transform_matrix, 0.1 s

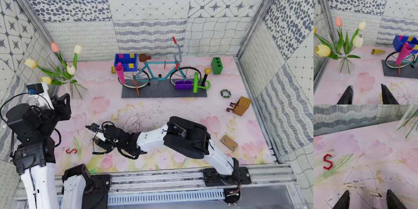R 206 268 70, 42 81 -42, 90 -43 6, 47. L 257 335 312, 95 -3 -30, 1 -99 12, 36. Camera -117 2 858, 51 -2 -86, -5 -100 -1
right matrix: 0.127 0.901 0.416 0.206 0.401 -0.430 0.809 0.268 0.907 0.064 -0.415 0.070; gripper: 0.047
left matrix: 0.303 0.009 0.953 0.257 0.118 -0.993 -0.028 0.335 0.946 0.121 -0.302 0.312; gripper: 0.036

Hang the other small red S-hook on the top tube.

right matrix: 0.097 0.959 0.266 0.178 0.457 -0.280 0.844 0.302 0.884 0.040 -0.466 0.053
left matrix: 0.303 0.010 0.953 0.257 0.118 -0.993 -0.026 0.335 0.946 0.120 -0.302 0.312; gripper: 0.037
